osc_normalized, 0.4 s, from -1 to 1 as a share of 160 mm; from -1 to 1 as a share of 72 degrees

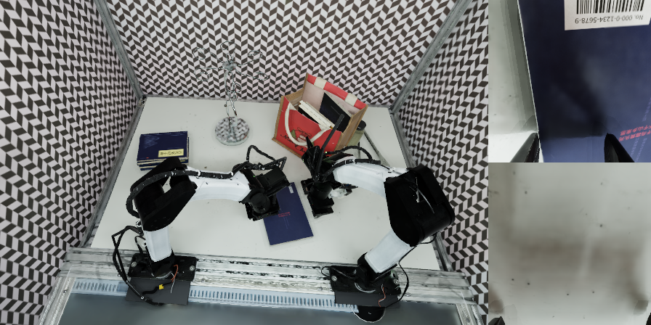R 234 -165 22, -1 5 -100, -96 -28 0, 84. L 185 -11 28, 7 -27 -96, 26 -92 28, 38. Camera -170 45 867, 55 3 -83, 6 -100 0

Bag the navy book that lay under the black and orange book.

[0.000, 0.002, 0.000, 0.000, 0.000, 0.000, -0.82, 0.019, -0.022, 0.016, 0.009, 0.004, -0.003, 0.20]
